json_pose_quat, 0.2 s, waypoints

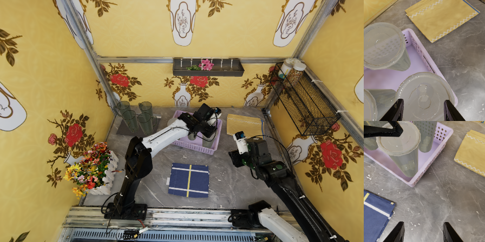R 252 -214 197, 65 25 -72, 35 -94 -1, 46. L 390 -102 198, 44 -47 -76, -73 -69 -1, 46. Camera -120 16 883, 63 4 -78, 6 -100 -1
{"right": {"position": [0.252, -0.214, 0.197], "rotation": [0.070, -0.912, -0.161, -0.370], "gripper": 0.046}, "left": {"position": [0.390, -0.102, 0.198], "rotation": [0.134, 0.862, -0.374, 0.316], "gripper": 0.046}}

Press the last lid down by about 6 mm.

{"right": {"position": [0.252, -0.214, 0.198], "rotation": [0.069, -0.912, -0.160, -0.370], "gripper": 0.045}, "left": {"position": [0.382, -0.094, 0.208], "rotation": [0.127, 0.865, -0.376, 0.308], "gripper": 0.045}}
